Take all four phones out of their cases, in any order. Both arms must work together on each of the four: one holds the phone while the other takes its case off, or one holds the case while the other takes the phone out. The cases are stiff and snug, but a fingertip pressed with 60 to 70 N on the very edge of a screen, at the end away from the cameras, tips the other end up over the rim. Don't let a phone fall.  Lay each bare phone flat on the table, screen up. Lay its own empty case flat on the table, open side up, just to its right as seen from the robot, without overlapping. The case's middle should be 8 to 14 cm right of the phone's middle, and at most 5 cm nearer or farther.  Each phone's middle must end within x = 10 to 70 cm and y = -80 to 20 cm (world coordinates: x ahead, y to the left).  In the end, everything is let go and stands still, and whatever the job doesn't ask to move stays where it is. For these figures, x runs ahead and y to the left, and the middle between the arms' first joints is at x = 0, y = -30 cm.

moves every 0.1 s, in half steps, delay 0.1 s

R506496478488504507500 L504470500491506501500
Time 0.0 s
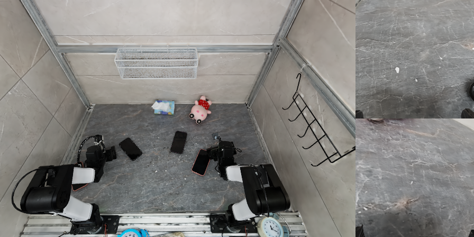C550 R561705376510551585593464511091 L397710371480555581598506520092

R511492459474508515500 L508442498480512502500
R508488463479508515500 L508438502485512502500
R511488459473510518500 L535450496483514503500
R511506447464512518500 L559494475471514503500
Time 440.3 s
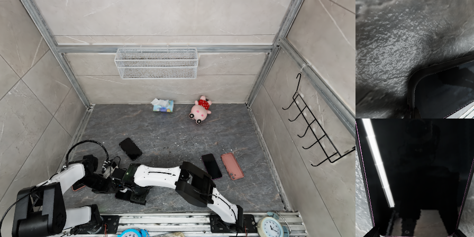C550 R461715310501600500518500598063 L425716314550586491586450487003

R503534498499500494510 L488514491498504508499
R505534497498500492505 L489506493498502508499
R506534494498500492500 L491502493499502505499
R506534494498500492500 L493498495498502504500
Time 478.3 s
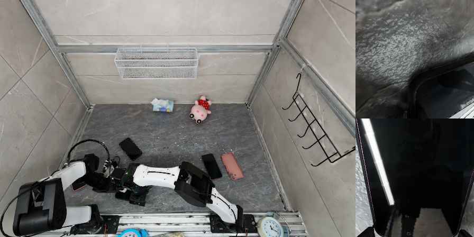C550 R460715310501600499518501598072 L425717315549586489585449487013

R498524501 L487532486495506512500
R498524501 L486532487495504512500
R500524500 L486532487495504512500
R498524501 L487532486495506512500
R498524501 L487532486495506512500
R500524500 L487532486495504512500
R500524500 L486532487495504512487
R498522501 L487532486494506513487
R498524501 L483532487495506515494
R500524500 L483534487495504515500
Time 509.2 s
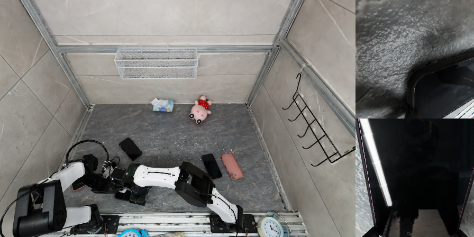C550 R460715310500600499517501599065 L424716313549586489585450487001

hold
hold
R500498500 L500498500502500499514
R500492500500502500500 L500496500503498498513
R500492500 L499494503503498498509
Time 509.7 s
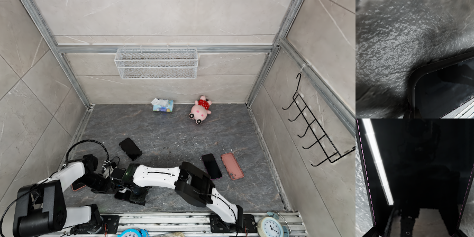C550 R460715310500600499517501599065 L424716312548587487586450487013

R500490500 L499490510505496497500
R500492500498502501513 L500492512507496496500
R499492498498502501513 L502492515507496496500
R498492497497502502508 L503494517507498496500
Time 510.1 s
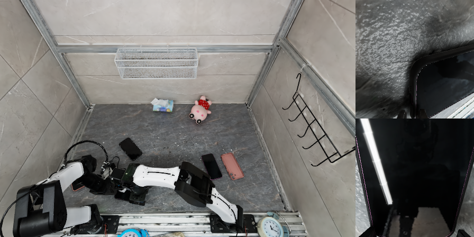C550 R460715311500600501517499599073 L423715311548586486586450488013

R499492494 L506494518507498496500
R499492494 L506496518508496498500
R499492494 L505496516507496496500
R498492497497500502494 L505498516507496496500
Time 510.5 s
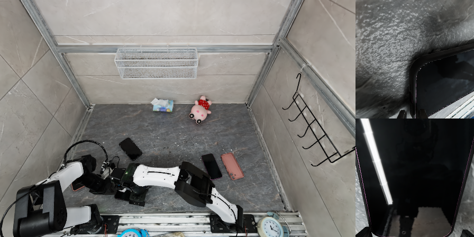C550 R460715311501600500517499599077 L423715312548586486586450487013

R498494497499500503494 L505498516507496496500
R497494499 L505498513507496496500
R499496498 L504498511505496497500
R500496500 L504498507
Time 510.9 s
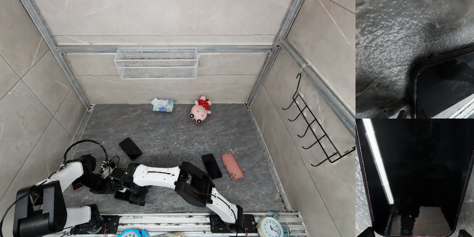C550 R460715310501600499517500599072 L423715313549586489585450487013

R500496500
R500496500
R500496500
R502496499
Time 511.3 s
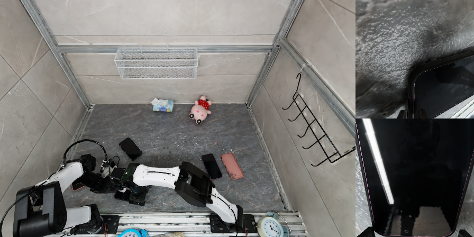C550 R460715310501600499517500599072 L423715314550586490585449487013

R502496499
R502494499
R500494500
R498494501
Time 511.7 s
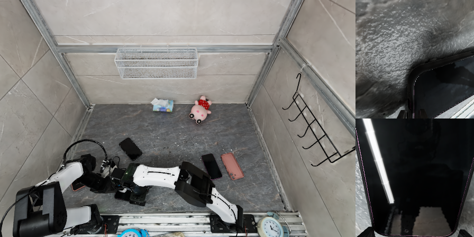C550 R460715310501600499517501599072 L423715314550586491585449487013

R498496501
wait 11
R497500499 L501506497
R494502497 L502510496
R495502499 L503510498
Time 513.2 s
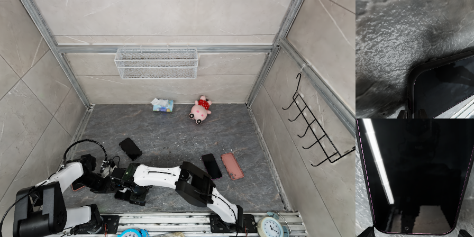C550 R460714310501600499517500599072 L424715313550586490585449487013

R495502499 L504508502
R496500500 L503508505
R496500500 L504508502
R496500500 L499514498499502503500
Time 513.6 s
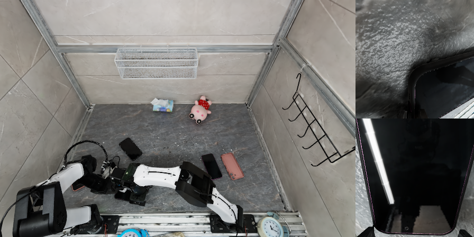C550 R460714310501600499517500598072 L424716313550586490585449487013

R496500500 L496518498498502504500
R496500500 L494522497499504505500
L493524495498504508500
R499504498 L490528492498504508500
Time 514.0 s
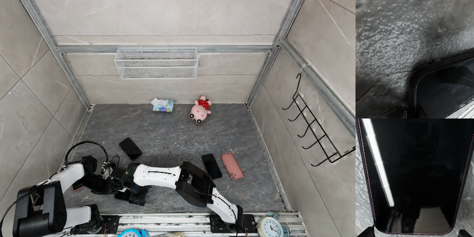C550 R459714310499600500517500598072 L424717313550586490585449487013

R502506499 L489534490496506509500
R502506499 L487538486495506512500
R502506499 L487536486495506512500
R502506499 L488536488497506511500
R502506499 L488534488497506511500
R502506499 L488534488497506511500
R502506499 L488534488497506511500
R502506499 L488534488497506511500
R502506499 L488534488497506511500
R502506499 L488534488497506511500
R502506499 L488534488497506511500
R502506499 L488534488497506511500
R502504499 L488534488497506511500
L488534488497506511500
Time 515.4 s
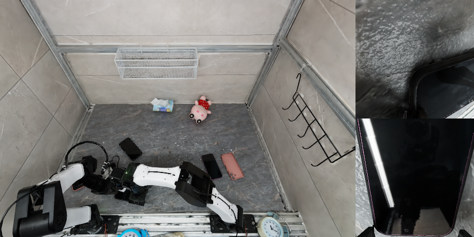C550 R459714310500600500517500598072 L424717313550586490585449487013

L488534488497506511500
L488534488497506511500
R501502497 L488538488498506513500
R500504496 L487540486498506513500
R500504496 L487540486498506513500
R501504497 L488538491498506513500
R502504499 L488538491498506513500
R503504501 L488538491498506513500
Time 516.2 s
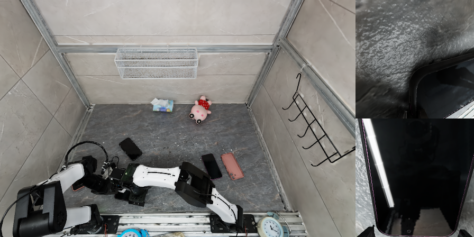C550 R459714310500600500517500599072 L424717313550586490585449487013

L488538491498506513500
L488538491498506513500
L488538491498506513500
R502504499 L488538491498506513500
L488538491498506513500
L488538491498506513500
L488538491498506513500
L488538491498506513500
R501500502 L488538491498506513500
R501502502 L488538491498506513500
L488538491498506513500
L488538491498506513500
L488538491498506513500
L488538491498506513500
L488538491498506513500
L488538491498506513500
L488538491498506513500
L487538489498506513500
R501498502 L488538491498506513500
L488538491498506513500
L488538491498506513500
L488538491498506513500
L488538491498506513500
L488538491498506513500
L488538491498506513500
L487538489498506513500
L488538491498506513500
L488538491498506513500
R498496501 L488538491498506513500
R499496503 L488538491498506513500
R499496503 L488538491498506513500
R497496502 L488538491498506513500
R497496502 L487538489498506513500
R497496502 L487538489498506513500
R497496502 L488538491498506513500
R497496502 L488538491498506513500
R497496502 L488538491498506513500
R497496502 L488538491498506513500
R497496502 L488538491498506513500
R497496502 L488538491498506513500
R497496502 L488538491498506513500
L488538491498506513500
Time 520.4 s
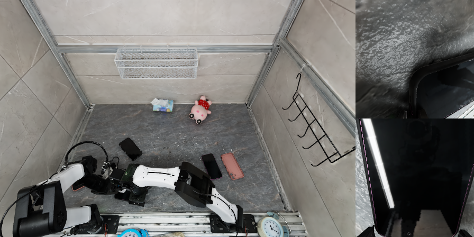C550 R459715310500600500517500599072 L424717313550586490585449487013

L488538491498506513500
L488538491498506513500
L487538489498506513500
L487538489498506513500
L488538491498506513500
R500506500 L488538491498506513500
R500512500 L488538491498506513500
R500512500 L488538491498506513500
R504514500 L488538491498506513500
R504520500 L488538491498506513500
R506526499 L488538491498506513500
R508532498 L488538491498506513500
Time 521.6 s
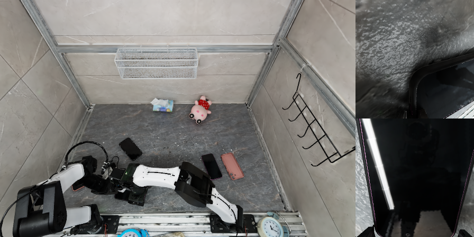C550 R458715310499600500517500599072 L424717313550586490585449487013

R510536497 L488538491498506513500
R510534497 L488538491498506513500
R510534497 L488538491498506513500
R510534497 L487538489498506513500
R510534497 L487538489498506513500
R510534497 L488538491498506513500
R510534497 L486538492498506513500
R510534497 L486538492498506513500
R510534497 L487538489498506513500
R510534497 L487538489498506513500
R510518497 L487538489498506513500
R510504497 L488538491498506513500
R510500497 L488538491498506513500
R510496497 L486538492498506513500
R506496499 L488538491498506513500
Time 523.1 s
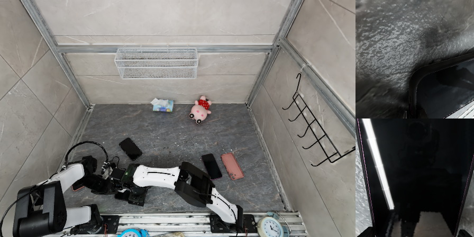C550 R458715310498600500517500599072 L424717313550586490585449487013

R505496497 L488538491498506513500
R503498498 L487538489498506513500
R503500498 L487538489498506513500
R503500498 L488538491498506513500
